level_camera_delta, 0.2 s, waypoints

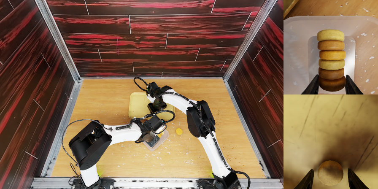R 77 864 551, -11 98 18, 87 0 50, 57. L 52 848 353, 27 93 24, 67 0 -74, 41. Camera 885, -1 78 62, 100 1 0

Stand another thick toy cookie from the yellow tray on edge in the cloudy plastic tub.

R498502503501500501501 L498506499500500500493
